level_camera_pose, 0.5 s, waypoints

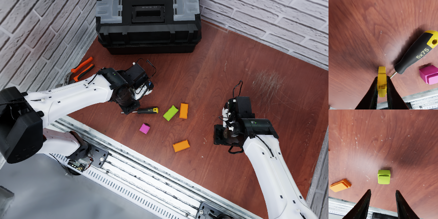R 218 689 48, 0 100 -1, 100 0 -10, 49. L -146 717 184, -1 100 0, 56 0 -83, 15. Camera 754, -1 97 22, 100 1 0
R555672262500600499600500490049 L464679296499600500556500417015

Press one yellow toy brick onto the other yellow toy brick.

R555672262500600499600500490050 L463679296499600499557500418000
